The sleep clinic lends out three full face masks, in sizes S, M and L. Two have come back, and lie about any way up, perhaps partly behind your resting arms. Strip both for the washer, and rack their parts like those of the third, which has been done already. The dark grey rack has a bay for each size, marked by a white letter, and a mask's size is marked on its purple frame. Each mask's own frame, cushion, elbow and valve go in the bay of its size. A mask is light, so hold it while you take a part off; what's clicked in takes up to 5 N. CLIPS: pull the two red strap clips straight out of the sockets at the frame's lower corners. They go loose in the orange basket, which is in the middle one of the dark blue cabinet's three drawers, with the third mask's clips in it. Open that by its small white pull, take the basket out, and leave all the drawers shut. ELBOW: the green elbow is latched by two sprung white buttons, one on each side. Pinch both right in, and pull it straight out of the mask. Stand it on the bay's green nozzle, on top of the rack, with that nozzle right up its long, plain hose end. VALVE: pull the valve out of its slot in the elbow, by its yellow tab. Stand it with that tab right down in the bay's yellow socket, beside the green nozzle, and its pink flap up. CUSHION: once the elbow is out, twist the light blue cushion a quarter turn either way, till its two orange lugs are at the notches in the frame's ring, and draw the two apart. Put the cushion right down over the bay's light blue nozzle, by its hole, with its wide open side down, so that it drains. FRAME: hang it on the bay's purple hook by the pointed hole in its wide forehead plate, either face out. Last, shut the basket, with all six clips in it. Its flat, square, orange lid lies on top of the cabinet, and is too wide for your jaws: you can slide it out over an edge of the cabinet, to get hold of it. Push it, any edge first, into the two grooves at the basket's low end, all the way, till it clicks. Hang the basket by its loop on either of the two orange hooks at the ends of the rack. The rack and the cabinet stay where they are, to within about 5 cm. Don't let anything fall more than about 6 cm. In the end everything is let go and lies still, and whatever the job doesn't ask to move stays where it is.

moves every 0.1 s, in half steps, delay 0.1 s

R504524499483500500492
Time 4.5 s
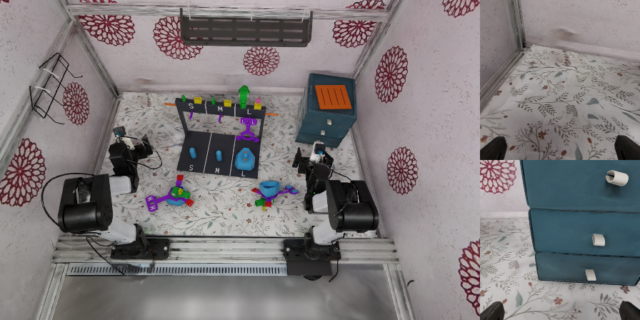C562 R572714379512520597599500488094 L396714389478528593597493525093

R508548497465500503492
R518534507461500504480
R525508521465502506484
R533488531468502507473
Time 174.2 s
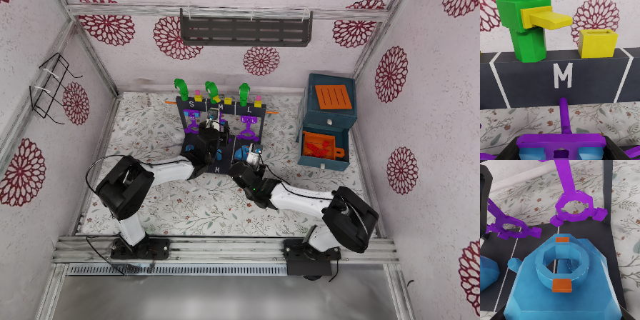C562 R506710363487553584595531495074 L481697401511521597599500489063

L509492526
L509494518
L509494518
L509494518
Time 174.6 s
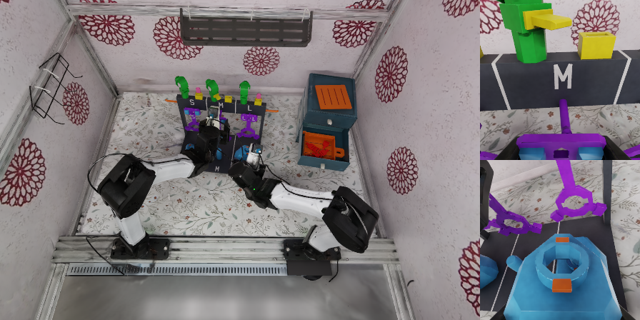C562 R506710363487553584595531495074 L481697402511520597599500488063

L509494518
L509494518
L509494518
L509494518
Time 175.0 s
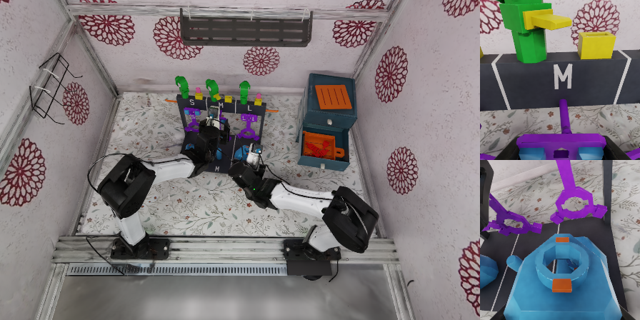C562 R506710363487553584595531495074 L481697402511520597599500488063

L509494518
L509494518
L509494518
L509494518
L509494518
L509494518
L510496513499504498490
L510496507496504501490
L511494504494504499490
L510492500494504499490
L510486497494504499490
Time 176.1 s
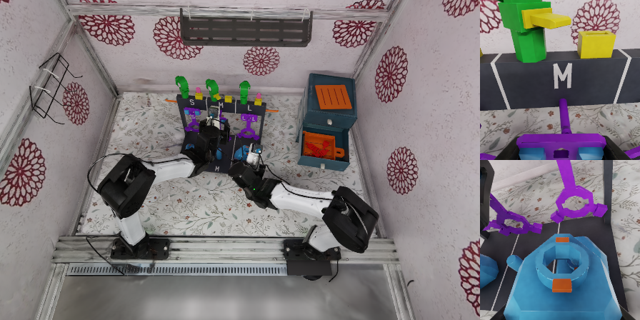C562 R506710363487553584595531495074 L481697402511521597599500488063

L511478494496504498490
L510476497498504497490
L511476502499504496490
L511476504502504493490
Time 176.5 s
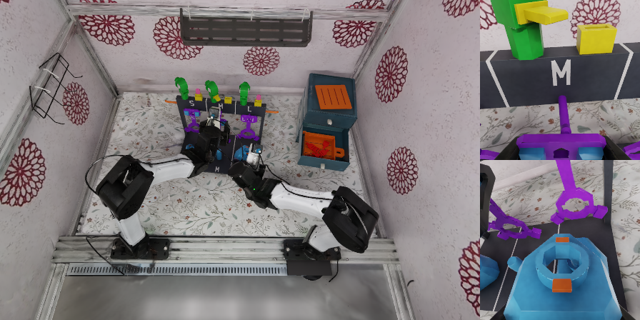C562 R506710363487553584595531495074 L481698401511524596599502488063

L512474506502504493490
L512474506502504493490
L512474506502504493490
L512474506502504493490
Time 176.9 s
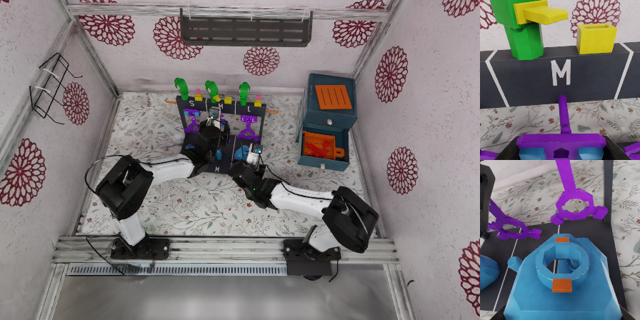C562 R506710363487553584595531495074 L481698401511524596599502488063

L512474506502504493490
L512474506502504493490
L512474506502504493490
L512474506502504493490
L512474506502504493490
L512474506502504493490
L511474504504504492490
L511472504504504492490
L510472503506504491490
L508472501506504491490
L509474498506504491490
L508476497506504491490
L508476497506504491490
L507474500506504491490
L508474501506504491490
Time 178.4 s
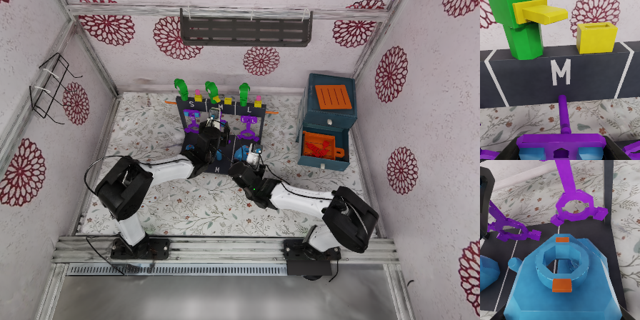C562 R506710363487553584595531495074 L481698400511524596599503488063

L510474503506502491490
L510474503506502491490
L510474503506504491490
L510474503506504491490
L510474503506504491490
L510474503506504491490
L510474503506504491490
L510474503506504491490
L510474503506504491490
L510474503506504491490
L508474501506504491490
L508472501506502491490
L507472500507502490490
L507472500507502490490
L509474498507504490490
L509474498506504491490
L509474498506504491490
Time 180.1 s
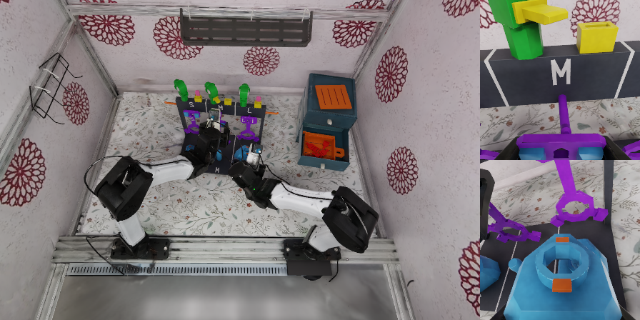C562 R506710363487553584595531495074 L481698400511524596599503488063

L508474501506504491490
L508474501506504491490
L508472501506504491490
L508472501506504491490
L510472503506504491490
L510472503506504491490
L510472503506504491490
L510472503506504491490
L508472504506504491490
L508472504506502491490
L508472504506502491490
L508472504506504491490
L508474501506504491490
L507474500506502491490
L506474498504502492490
L508472497504502492490
